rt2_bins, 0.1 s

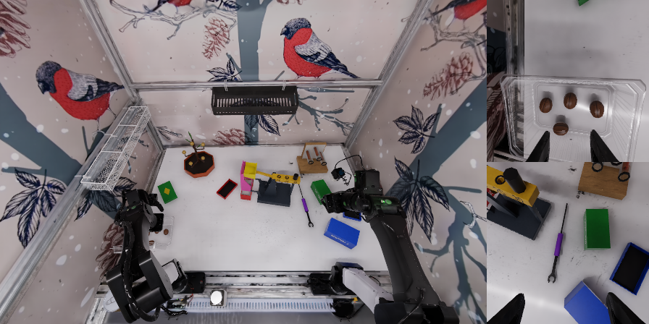R 255 -292 216, 55 15 -82, 27 -96 0, 76. L 197 434 95, 22 22 -95, 11 -97 -20, 35. Camera -121 34 899, 64 2 -77, 1 -100 -2

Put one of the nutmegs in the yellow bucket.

0 128 128 128 128 128 128 39 128 128 128 128 128 128 155
